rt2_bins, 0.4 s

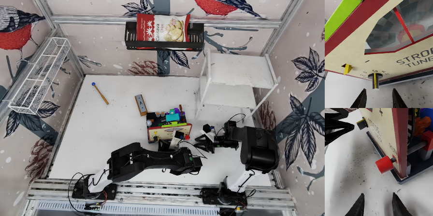R 248 -189 46, 8 90 -43, 93 -22 -29, 38. L 224 -12 96, 80 39 -45, 6 -80 -59, 34. Camera -108 -19 932, 54 2 -84, 4 -100 0

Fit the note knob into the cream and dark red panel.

0 128 128 128 128 128 128 150 138 111 167 100 138 110 162
